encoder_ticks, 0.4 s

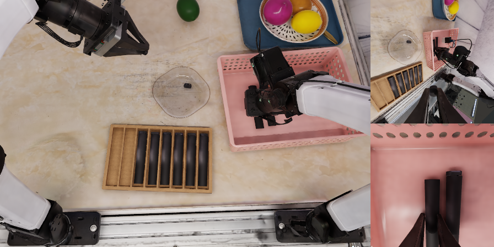R joints 23 97 48 -24 6 18, 311 -192 17, 31 2 -95, 7 -100 0, 20. L joints -15 102 100 -74 46 -21, 329 96 252, -1 -74 -68, 2 -68 74, 10. Camera -5 16 710, 36 -2 -93, -1 -100 1
2311,3147,2590,1775,2111,2250,20,1878,3210,3187,1210,2574,1804,10

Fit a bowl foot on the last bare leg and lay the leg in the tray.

2329,3057,2610,1702,2131,2260,0,1865,3208,3178,1230,2570,1787,0
